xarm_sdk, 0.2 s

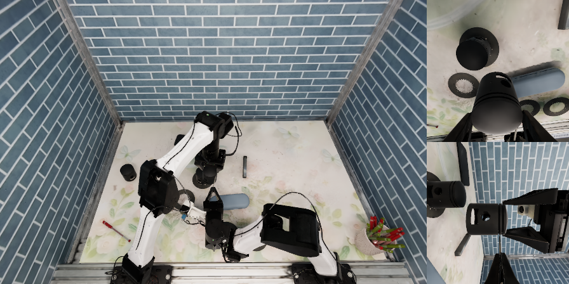R 254 60 143, 100 0 0, 0 1 100, 2. L 340 71 163, -1 2 -100, -20 -98 -2, 56. Camera -130 62 889, 64 0 -77, -1 -100 0
right.set_servo_cartesian([254.2, 60.5, 142.7, 90.0, 0.7, 90.1])
right.set_gripper_position(18)
left.set_servo_cartesian([339.7, 71.3, 163.4, -178.7, 0.9, -11.6])
left.set_gripper_position(520)

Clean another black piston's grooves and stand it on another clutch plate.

right.set_servo_cartesian([254.2, 64.3, 140.8, 90.0, 1.1, 91.8])
right.set_gripper_position(0)
left.set_servo_cartesian([339.5, 67.3, 162.4, -179.5, 1.1, -11.9])
left.set_gripper_position(146)
